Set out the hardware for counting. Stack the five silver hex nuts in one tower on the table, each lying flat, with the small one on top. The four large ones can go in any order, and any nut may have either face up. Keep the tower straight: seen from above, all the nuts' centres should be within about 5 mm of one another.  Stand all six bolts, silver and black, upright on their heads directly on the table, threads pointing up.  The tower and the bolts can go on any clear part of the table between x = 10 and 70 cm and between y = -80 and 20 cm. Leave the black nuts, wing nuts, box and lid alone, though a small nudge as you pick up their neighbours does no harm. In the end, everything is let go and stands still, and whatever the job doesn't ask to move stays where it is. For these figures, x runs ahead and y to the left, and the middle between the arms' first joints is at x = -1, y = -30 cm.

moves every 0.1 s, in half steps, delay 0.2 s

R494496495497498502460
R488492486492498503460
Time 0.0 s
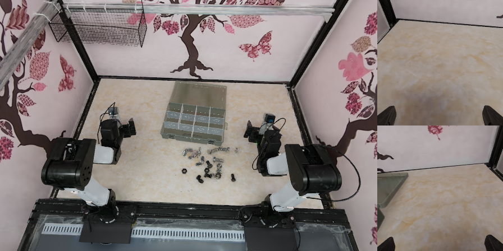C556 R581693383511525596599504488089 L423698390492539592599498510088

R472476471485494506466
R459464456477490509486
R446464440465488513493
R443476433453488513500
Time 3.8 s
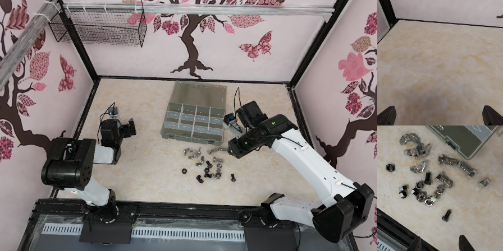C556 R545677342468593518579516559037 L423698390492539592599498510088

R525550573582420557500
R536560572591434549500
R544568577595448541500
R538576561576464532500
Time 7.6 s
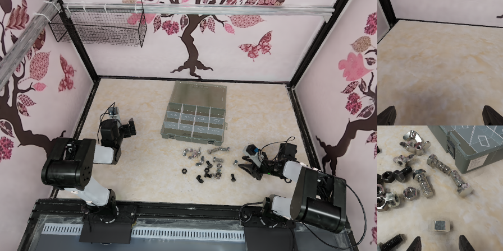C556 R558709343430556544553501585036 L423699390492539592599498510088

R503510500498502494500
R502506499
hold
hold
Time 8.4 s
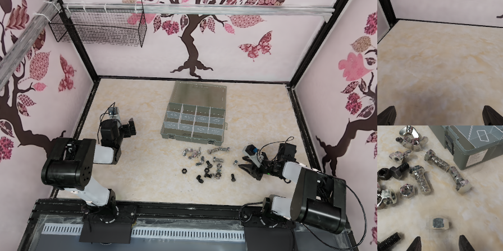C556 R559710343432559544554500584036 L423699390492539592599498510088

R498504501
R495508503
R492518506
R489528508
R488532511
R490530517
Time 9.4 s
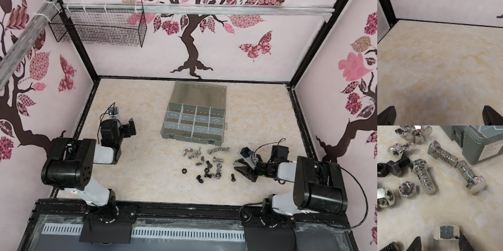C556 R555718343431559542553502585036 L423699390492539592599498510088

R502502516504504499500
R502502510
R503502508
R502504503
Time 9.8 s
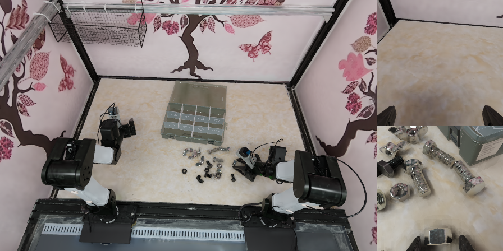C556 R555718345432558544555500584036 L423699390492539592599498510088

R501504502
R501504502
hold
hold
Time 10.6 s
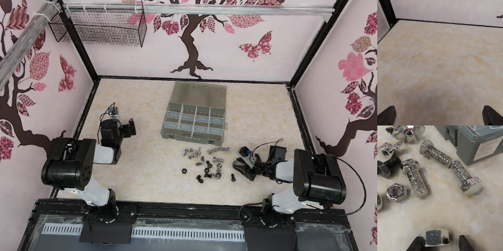C556 R555719345432558545555500584036 L423699390492539592599498510088

R500500500500500500495
R500500500500500500490
R500500500500500500490
R500500500500500500490
R500500500500500500490
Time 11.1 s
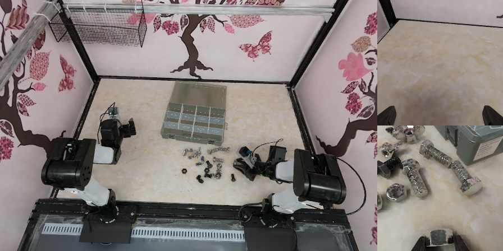C556 R555719345432558545555500583027 L423699390492539592599498510088

R500500500500500500495
R500500500500500500495
R505492497500500500495
R507484493498498501505
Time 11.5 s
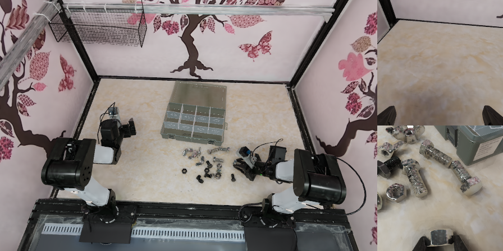C556 R555719345432558545555500583027 L423699390492539592599498510088

R511470470479502505500
R513458452461506510500
R516450471441522517500
R516456488421538524500
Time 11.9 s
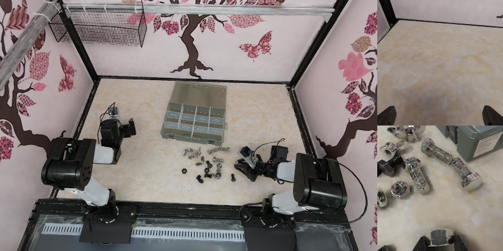C556 R557716344433561543557505582027 L423699390492539592599498510088

R514470512398556525500
R514480530382572524500
R511492536375582520500
R510496535371588515500
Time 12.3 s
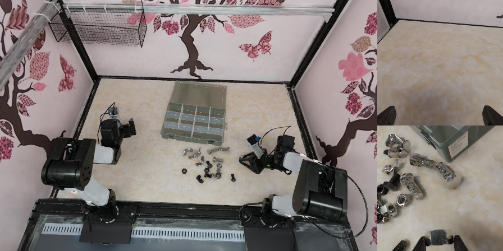C556 R560709348435569532571540558027 L423699390492539592599498510088

R511498534373592507500
R513498532372596499500
R513496532375598490500
R514496530378600483500
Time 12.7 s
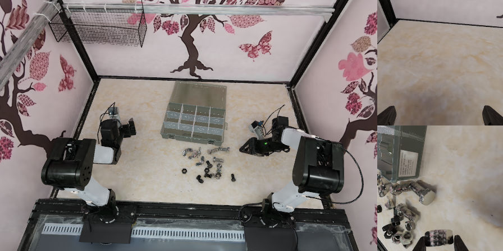C556 R562709359441579514580560495027 L423699390492539592599498510088

R514498534385602476500
R516498540388600469500
R515510553405590469500
R516518565419580469500
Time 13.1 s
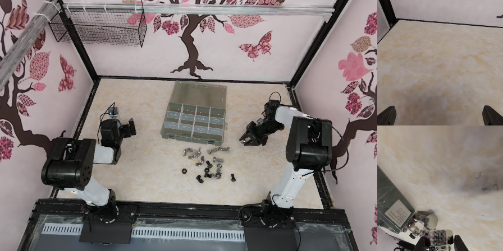C556 R564709370450587496565534432027 L423699390492539592599498510088

R511532551444556476500
R509538540463536482500
R504534509479518491500
R502528496487506495500
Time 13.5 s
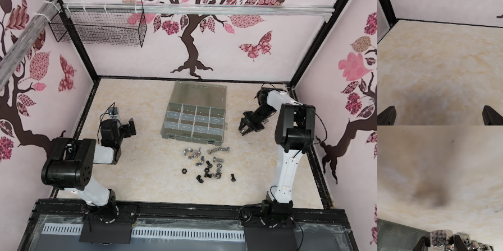C556 R566715384457589487542506409027 L423699390492539592599498510088

R502514489490502497500
R501510487493500497500
R501508487493500497500
R502506486493498497500
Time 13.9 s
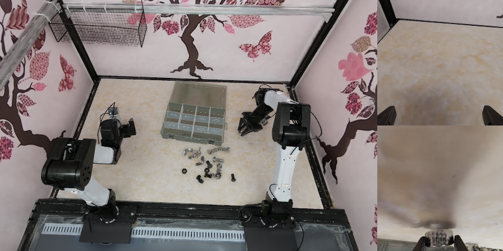C556 R566718385458589485538503408027 L423699390492539592599498510088

R502506486493498497500
R501506487493498497500
R500506486493498497500
R500504486493498497500
R500504486494498499500
R501504487494498499500
R500504490
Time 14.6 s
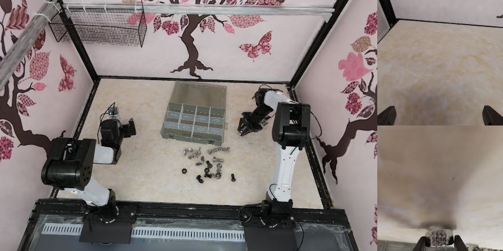C556 R566718385458589485538502408027 L423699390492539592599498510088

R501504492
R501504494
R500504497
R500504497
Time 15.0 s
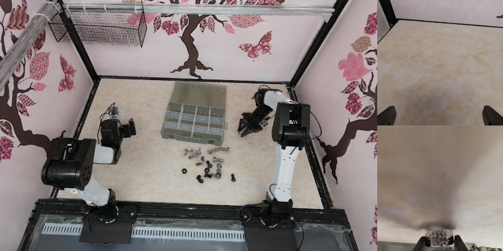C556 R566718384458589483538500408027 L423699390492539592599498510088

R500504497
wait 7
R502500499499500498522
R502498499499500498522
R500476500500500500514
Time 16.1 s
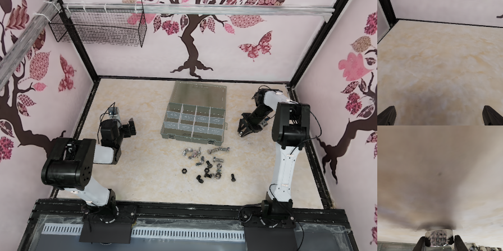C556 R566719383458589482538499408034 L423699390492539592599498510088

R499446506501500502500
R496416501500504500500
R494390502502506499500
R480380492507514495500
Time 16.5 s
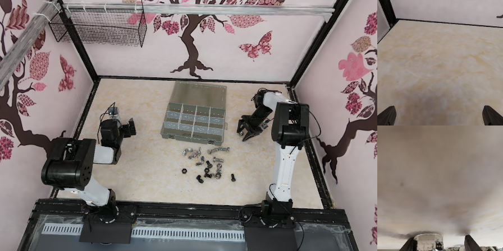C556 R566718380459588477539494408048 L423699390492539592599498510088

R467372484513522491500
R446382458515528487500
R431402434512532486500
R421434419512532486500
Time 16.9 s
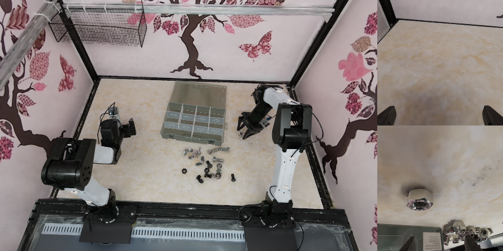C556 R561706375462590478534491406048 L423699390492539592599498510088

R418454418514532488500
R416470419518526490500
R414478423520520493500
R413494429520510498500
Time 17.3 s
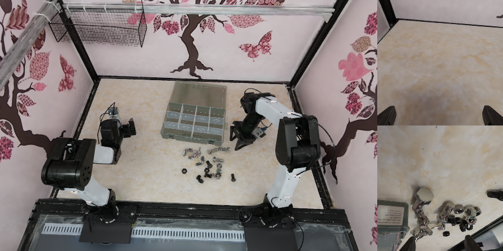C556 R548701354469592477526485405048 L423699390492539592599498510088

R411506433521500502500
R425518445519494506500
R434524458517492507500
R457514484516496508500
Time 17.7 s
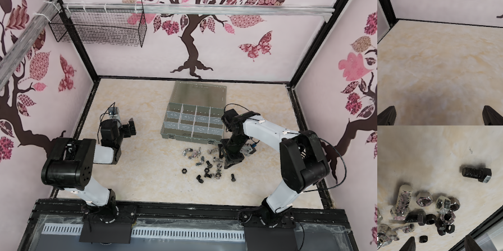C556 R536706334476594476532484406048 L423699390492539592599498510088

R470502499513500508500
R478488518514504510500
R482480523514504510500
R482478523512504511500
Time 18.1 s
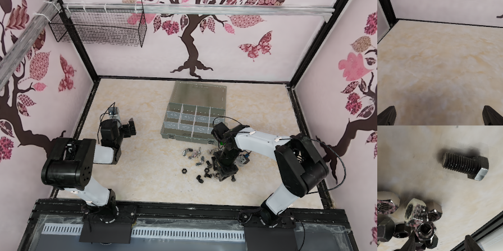C556 R533712328478594475536484408048 L423699390492539592599498510088

R483476522512504511500
R483476522511504509500
R483476522511504509500
R485476520511504509500
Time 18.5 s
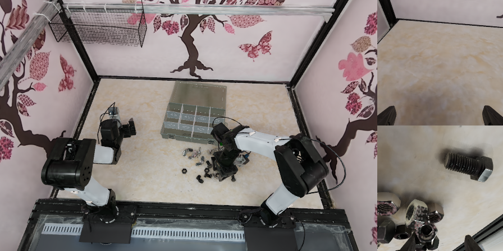C556 R532712328478594476536485408048 L423699390492539592599498510088

R485480518509504509500
R489486512506502505500
R491492509
R496496505
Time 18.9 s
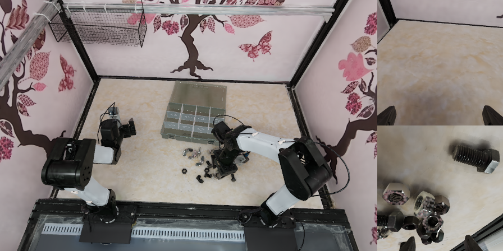C556 R531710330474595480534490407048 L423699390492539592599498510088

hold
hold
hold
R497502500497500502495
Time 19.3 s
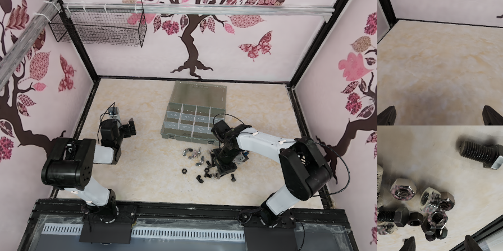C556 R531709331474595481534491406048 L423699390492539592599498510088

R496506498495500503495
R492516496491502504490
R491526494489502505492
R493536490490500502495
R494540487491500501500
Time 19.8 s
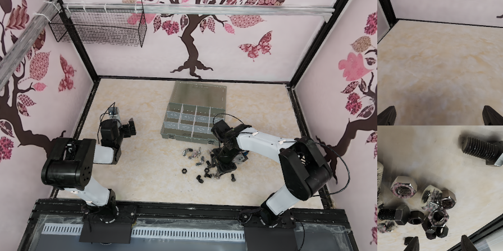C556 R530710331472594480534491407037 L423699390492539592599498510088

R498542484493500500500
R502544482493502500500
R502538482493500497500
R501532484493500497500
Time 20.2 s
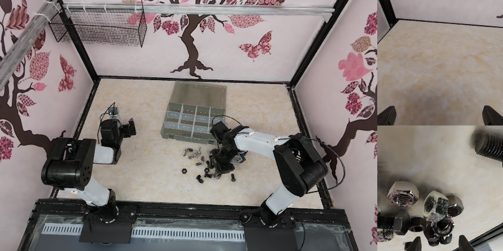C556 R529713331471593480534491406036 L423699390492539592599498510088

R502526486493500497500
R504522485493500497500
R507520483493500497500
R507520483490500497500
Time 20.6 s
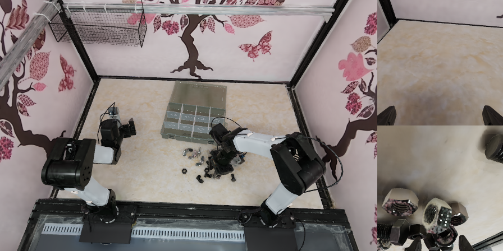C556 R528715332470593481534492406036 L423699390492539592599498510088

R508520480490500497500
R507518483490500497500
R507514483493500497500
R503508490
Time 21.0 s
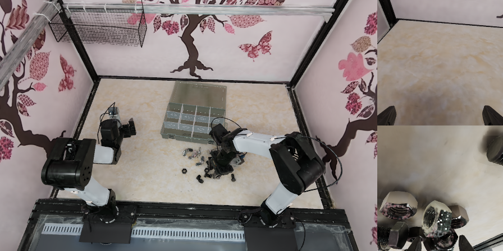C556 R528717331471593479534490406036 L423699390492539592599498510088

R501504494
hold
hold
hold
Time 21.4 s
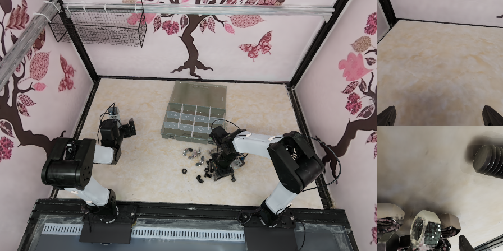C556 R529718329471593478534488407036 L423699390492539592599498510088

hold
R502500499499500498495
R502500499499500498495
R500500500500500500490
R500498500500500500490
R500498500500500500490
R500498500500500500490
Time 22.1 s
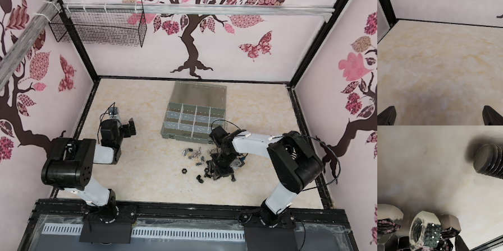C556 R529718329471593477534488407027 L423699390492539592599498510088

R500498500500500500495
R500498500500500500495
R503488500500500500495
R505478504499500498505
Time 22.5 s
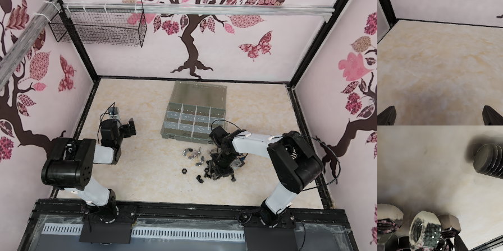C556 R529718329471593477534488407027 L423699390492539592599498510088

R513456508507486500500
R520436518517472503500
R524426542543446509500
R529428563562424512500
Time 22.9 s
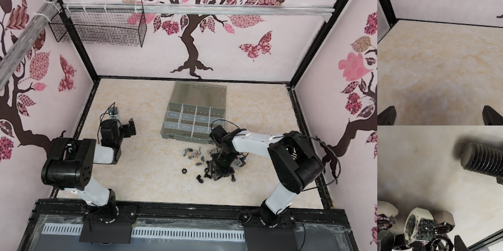C556 R529714329472593476538487408027 L423699390492539592599498510088

R536438575582404508500
R538446586594390502500
R542452598602386492500
R549458608608388483500
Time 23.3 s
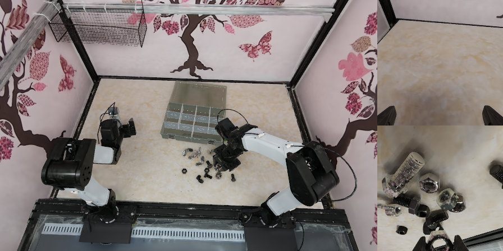C556 R533704337471596495569518430027 L423699390492539592599498510088

R560462624607394468500
R569460643612400458500
R575462655607414447500
R580464659601426441500
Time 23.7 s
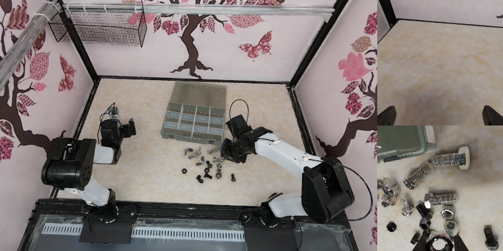C556 R542701349474593524594530484027 L423699390492539592599498510088

R581480653581452448500
R583498649562474456500
R575524623539494472500
R567534602526504484500
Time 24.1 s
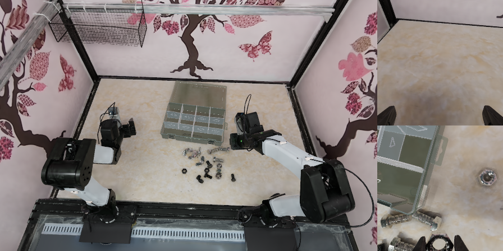C556 R555703368485586549598508516027 L423699390492539592599498510088

R548524569519506492500
R534512545514504495500
R519492533515500497500
R511486529515498497500
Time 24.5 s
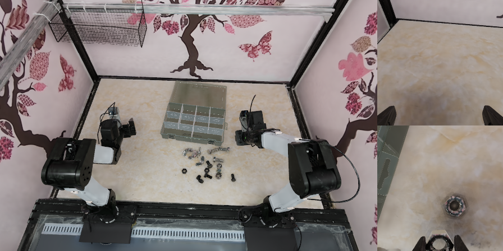C556 R564712376492586550599502513027 L423699390492539592599498510088

R506486525515498497500
R507486524513500498500
R506488523513500498500
R506486523513500498500
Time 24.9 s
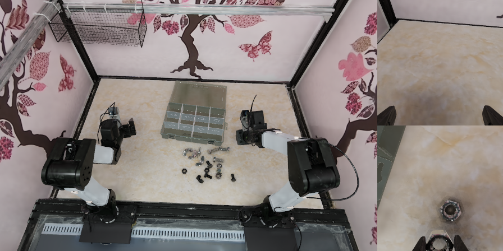C556 R564712376492586551599501514027 L423699390492539592599498510088

R507488520510500498500
R506492515508500497500
R504494509
R503498505
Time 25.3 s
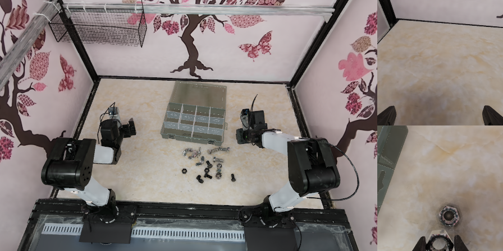C556 R565710379492583555599500514027 L423699390492539592599498510088

hold
hold
hold
hold
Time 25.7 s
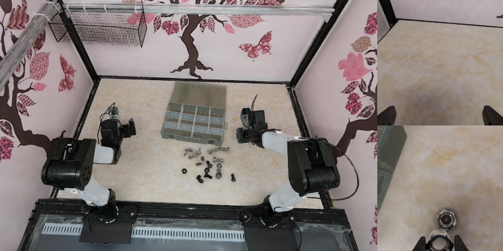C556 R565710379493583556599499514027 L423699390492539592599498510088

R502504503
R504506509
R507510520
R509508533
R504500537
R499494533507498503500
R493492525507498503500
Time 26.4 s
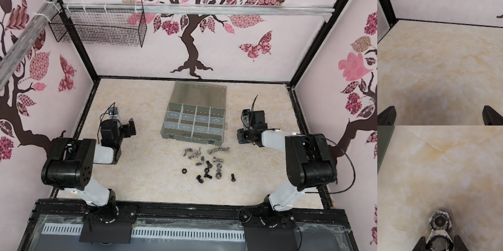C556 R568714381495584553599498513027 L423699390492539592599498510088

R493496517505498504500
R493496515505498504500
R493496515505498504500
R494496512
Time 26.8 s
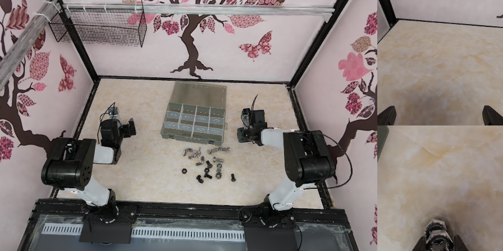C556 R568715383495584554599498513027 L423699390492539592599498510088

R494496509
R493496505
R493494505
R493494505
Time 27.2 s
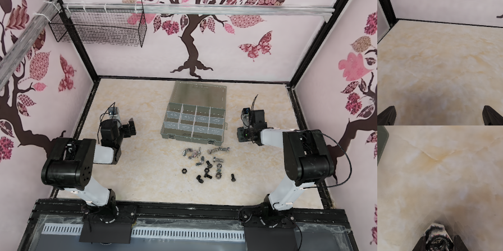C556 R568715383495583555599498513027 L423699390492539592599498510088

R493496505
R493496505
R496496505
R498496504
R500496503
R498498501
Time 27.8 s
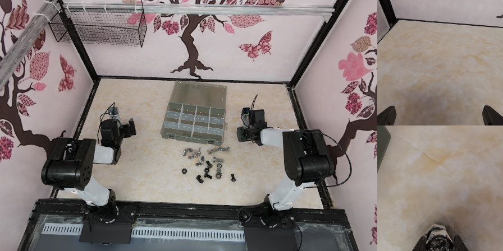C556 R567715384493583556599499513027 L423699390492539592599498510088

hold
hold
hold
hold
R499500498
R498500497
R496500498
R496500498
R496500498
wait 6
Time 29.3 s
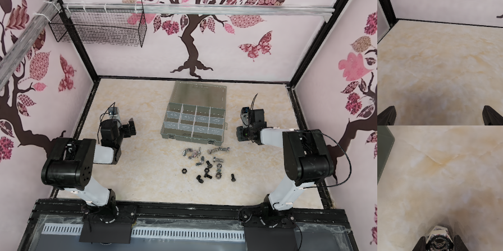C556 R566714384493583556599499514027 L423699390492539592599498510088

hold
hold
R502496499500500500522
R502492499500500500522
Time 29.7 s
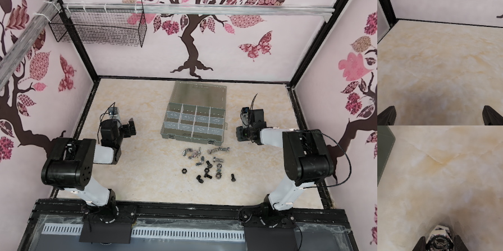C556 R566715384493583556599499514027 L423699390492539592599498510088

R502476496497500500514
R503462490496498498500
R500446473490482485500
R499438454486468473500
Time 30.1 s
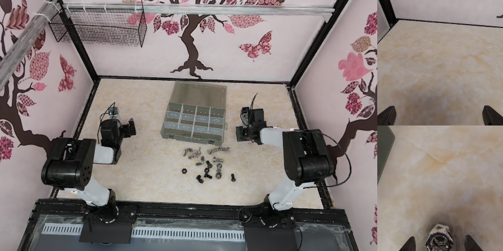C556 R566713384493584554599500514048 L423699390492539592599498510088

R488450438482438454500
R482466422479416439500
R475486412477398428500
R473496409477386426500
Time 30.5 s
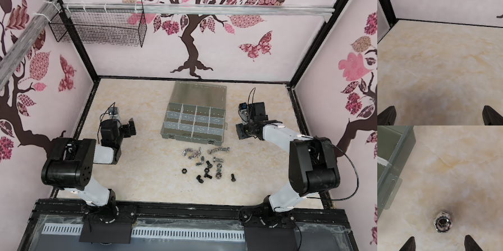C556 R563703379494587550592486536048 L423699390492539592599498510088

R474498411480382426500
R476498417481380428500
R477500418480378431500
R480502419480378433500
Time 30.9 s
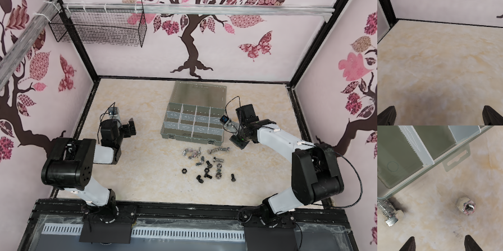C556 R555702367499592539549466580048 L423699390492539592599498510088

R480502419480376433500
R481502421481374435500
R478504420481370435500
R475506420482370437500
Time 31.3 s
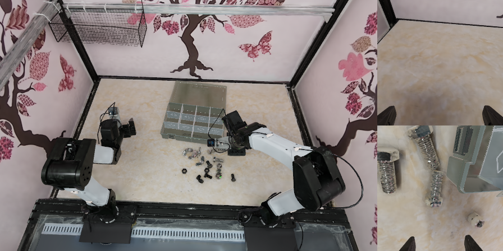C556 R547703355505594533483468593048 L423699390492539592599498510088

R469512414486372442500
R464518408486376446500
R472530412491394455500
R480540419492412461500
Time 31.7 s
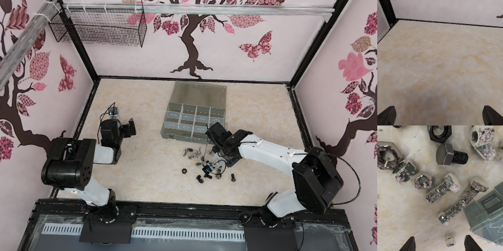C556 R537704344507594533423483562048 L423699390492539592599498510088

R502538444495444472500
R512532465495468479500
R523524484497486485500
R525518490495492486500
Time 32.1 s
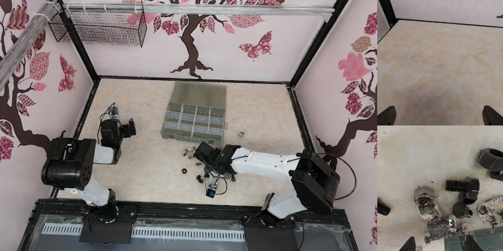C556 R531708333505594534405495530048 L423699390492539592599498510088

R525518490495494486500
R525516490496496488500
R525516490496496488500
R525514490496496488500
